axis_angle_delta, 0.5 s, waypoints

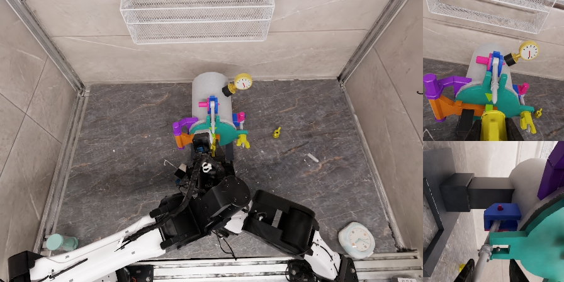R 345 10 106, 99 -17 0, 0 0 100, 34. L 285 19 315, 96 -4 -26, 1 -98 19, 21. Camera 33 30 838, 45 -2 -89, -4 -100 0

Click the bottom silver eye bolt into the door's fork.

right position: -0.5 0.1 2.1; rotation: -0.66 0.19 0.73 1.4; gripper: 3.4
left position: -0.2 0.5 0.3; rotation: -0.68 -0.07 0.73 1.2; gripper: 1.0
